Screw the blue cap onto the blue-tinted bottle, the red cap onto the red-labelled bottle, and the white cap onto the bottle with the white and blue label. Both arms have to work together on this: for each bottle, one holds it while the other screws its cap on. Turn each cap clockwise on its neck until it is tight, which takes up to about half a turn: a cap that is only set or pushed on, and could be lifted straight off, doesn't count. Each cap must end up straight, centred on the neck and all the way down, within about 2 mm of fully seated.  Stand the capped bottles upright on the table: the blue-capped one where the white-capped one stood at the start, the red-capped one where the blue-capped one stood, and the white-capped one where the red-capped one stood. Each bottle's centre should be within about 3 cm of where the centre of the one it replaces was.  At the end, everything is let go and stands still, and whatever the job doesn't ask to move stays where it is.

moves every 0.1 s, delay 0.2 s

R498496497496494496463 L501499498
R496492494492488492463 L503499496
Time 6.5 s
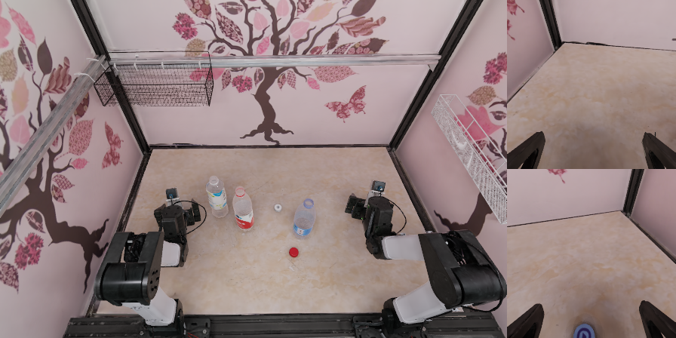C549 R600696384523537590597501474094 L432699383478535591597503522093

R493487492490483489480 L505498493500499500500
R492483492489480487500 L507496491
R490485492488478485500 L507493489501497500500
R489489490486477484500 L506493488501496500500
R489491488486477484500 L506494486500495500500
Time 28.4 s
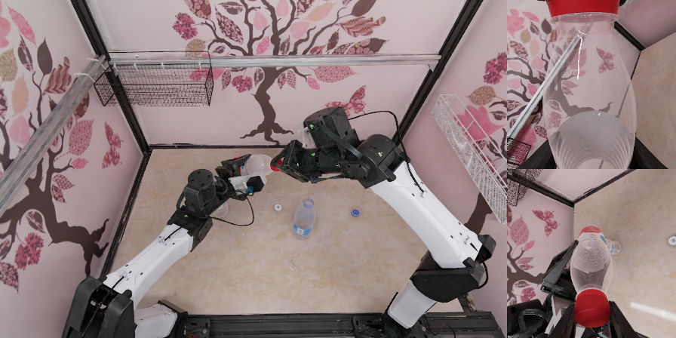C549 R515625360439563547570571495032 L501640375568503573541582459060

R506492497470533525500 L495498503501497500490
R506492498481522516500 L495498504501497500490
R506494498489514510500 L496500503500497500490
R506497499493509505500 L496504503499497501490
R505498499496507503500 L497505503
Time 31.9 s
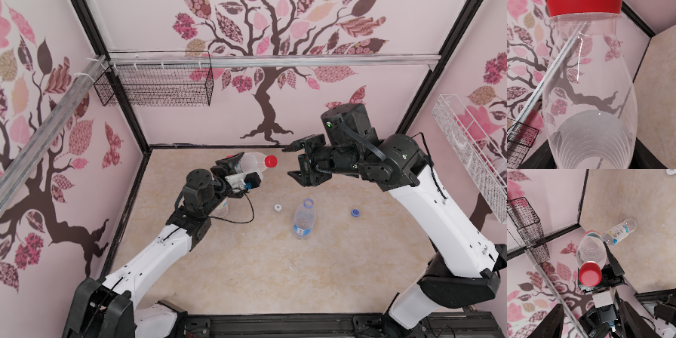C549 R519618357440561552524576439056 L496641378560505580543582463060

R499497495 L509492494503506498490
R517490490504497497500 L498493504500504496490
R531488488508495492500 L488494513497502494490
R544492489510496488500 L478495521493501492490
R552496492511497486500 L470490526492501490490
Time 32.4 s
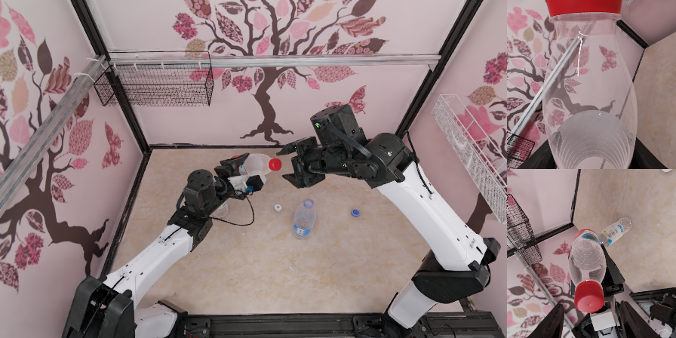C549 R517622358440564548527573437056 L500640376566502575542582461060

R552504494510498484500 L471486525493502489490
R549513499508500482500 L471488524491503488490
R547518502507500482500 L471492524490503488490
R548519504506501482500 L468493526489503488490
R537512501505500486500 L477493518492503491490
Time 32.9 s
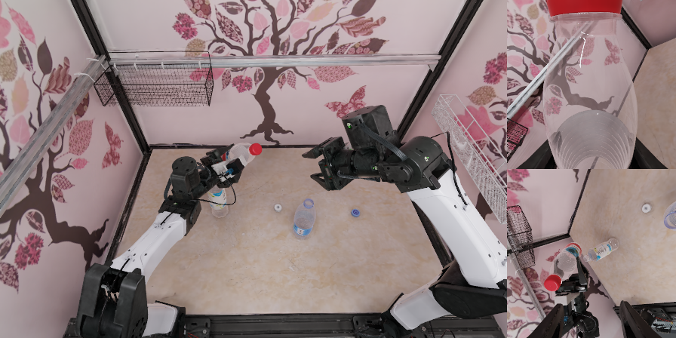C549 R535623357450567554540574446056 L488640387566503575550572452060

R535509501505500487500 L477497516491503491490
R536512501504500487500 L474501516490503490490
R544517503503502485500 L466505521488501489490
R541515503503502486500 L463512522487500488490
R535511501503500487500 L466516519487500488490
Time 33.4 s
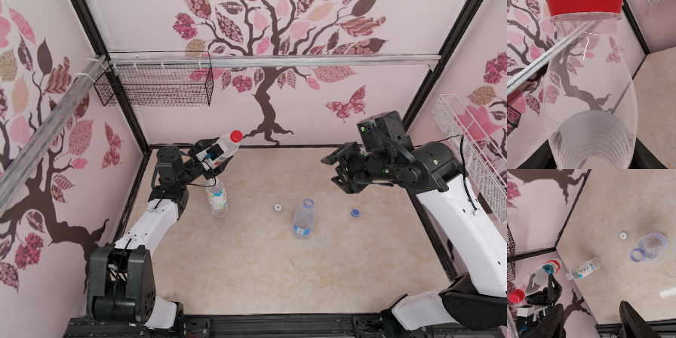C549 R549629359462573557551568448056 L477642396568505573557559443060

R530510501502500489500 L468518517488501488490
R521506499506490484500 L470520516489500487490
R513503497509480478500 L472522516490499487490
R507499496512471474500 L473524515490498487490
R506498496514467471500 L475529514491498486490
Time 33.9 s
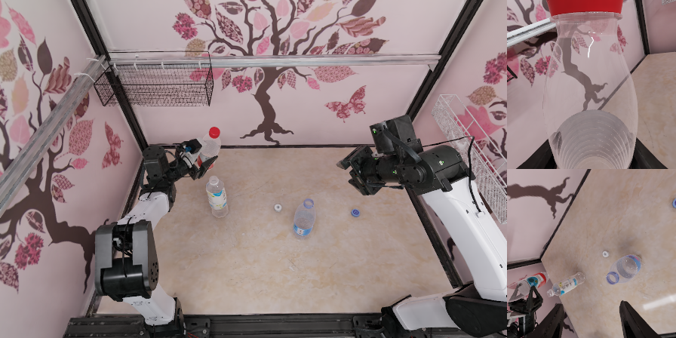C549 R560634362472576559562561450056 L464653403568508573565539435060

R506498496514466470500 L475533513491497486490
R506498496514465470500 L476537512490497486490
R506497496514465469500 L479537511491497486490
R506497496515465469500 L480536510493497487490
R506497495514465470500 L481536509494497488490
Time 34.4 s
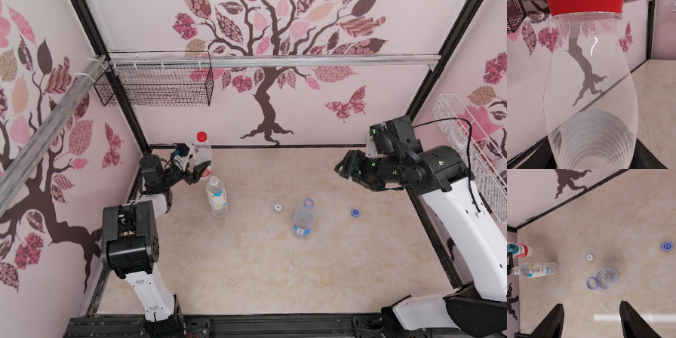C549 R561635362473576559591541489056 L456667409568506573571519432060

R505497495511474478500 L485524506496497491490
R505498495510475478500 L487521504497497493490
R505498495510476479500 L490517503499498495490
R505498495510476479500 L490521503499498496490
R505498495509478481500 L490524503498498497490
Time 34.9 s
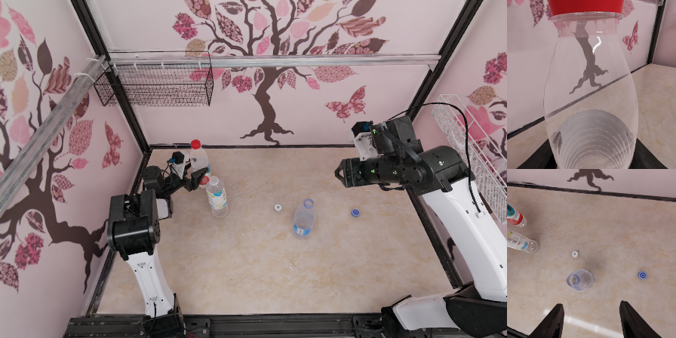C549 R561634362473576559595512528056 L452679412567503574574505433060

R504498495508482484500 L490519502498497498490
R504498495507482485500 L491515501499497498490
R504498495507482485500 L491513501499497499490
R504497495507482485500 L491514501498498499490
R504497495507482485500 L491515501498497499490
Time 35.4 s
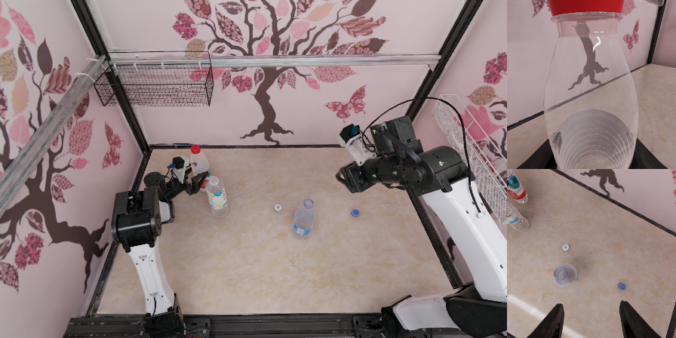C549 R561634363474576559585489552056 L451685412567502574574503433060

R504497495507482485500 L492515501498497499490
R504497495507483486500 L492515501498497499490
R504497495511473478500 L492512501498497499490
R504497495514463470500 L492509502498497499490
R504497495512470475500 L492507502497497499490
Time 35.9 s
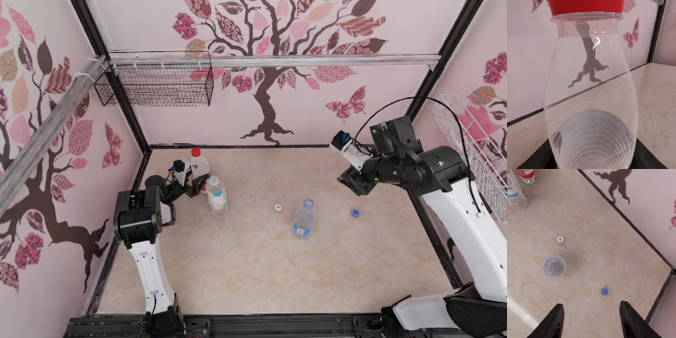C549 R561634363474576559567471568056 L451689412567501574574503433060

R504498495508480484500 L492507502497497500490
R504498495504490492500 L492507502497497500490
R504498495502496496500 L492507502497497499490
R503498495502498498500 L493507501497498499490
R503498495 L494507501497498500490
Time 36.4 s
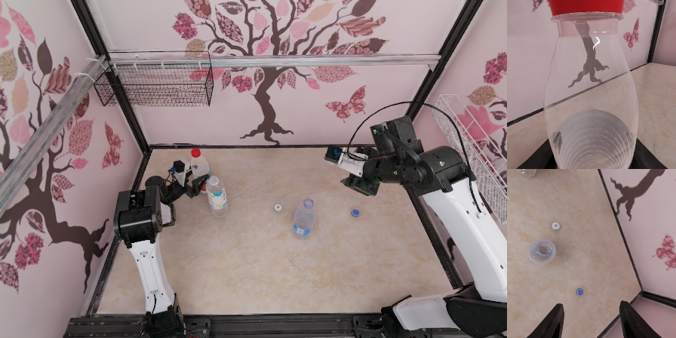C549 R561634363474576559537451579056 L451689412567501574574503433060

R503498495 L497505501
R501498497 L499504501
L499504501
L499504501
L499504501
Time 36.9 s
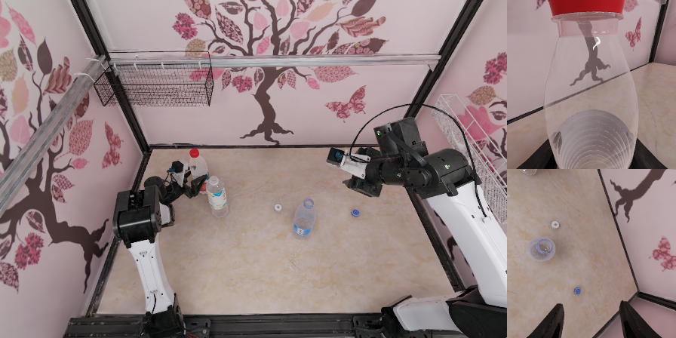C549 R562633362474575560535449579056 L450690412567501575575503433060

L499504500
L499503500
L499503500
L499503500
L499502500
